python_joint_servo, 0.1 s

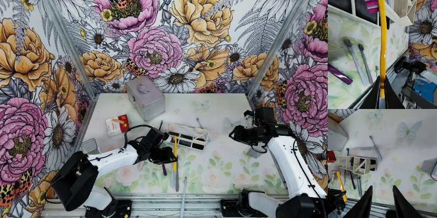R joints -5 66 61 -59 -16 11, 267 -284 198, 45 24 -86, -14 -93 -33, 43. L joints -43 83 43 -13 32 -44, 192 5 110, 3 -74 -67, -17 -67 72, 9. Camera -140 55 883, 65 0 -76, 0 -100 0
right.servo_j([-0.090, 1.157, 1.061, -1.025, -0.287, 0.183])
right.gripper.move(0.043)
left.servo_j([-0.742, 1.442, 0.752, -0.233, 0.551, -0.776])
left.gripper.move(0.009)

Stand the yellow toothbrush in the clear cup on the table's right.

right.servo_j([0.006, 1.122, 1.050, -1.046, -0.412, 0.244])
right.gripper.move(0.044)
left.servo_j([-0.762, 1.491, 0.726, 0.045, 0.698, -0.775])
left.gripper.move(0.000)
